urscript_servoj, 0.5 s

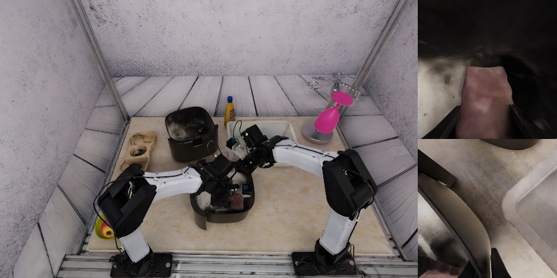R joints 33 103 72 -35 -11 -12, 335 -51 99, 24 38 -90, 74 -67 -8, 11. L joints -49 96 57 -27 14 45, 219 -4 72, 9 -45 -89, -98 9 -15, 53. Camera -176 53 880, 65 2 -76, 0 -100 -3
servoj([0.5764, 1.7924, 1.2483, -0.6103, -0.1923, -0.2126]) # right
rq_move(223) # right
servoj([-0.8492, 1.6804, 0.9979, -0.4674, 0.2377, 0.7879]) # left
rq_move(98) # left

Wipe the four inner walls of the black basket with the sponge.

rq_move(255) # right
servoj([-0.7674, 1.7075, 1.3125, -1.0210, 0.3829, 1.2986]) # left
rq_move(218) # left
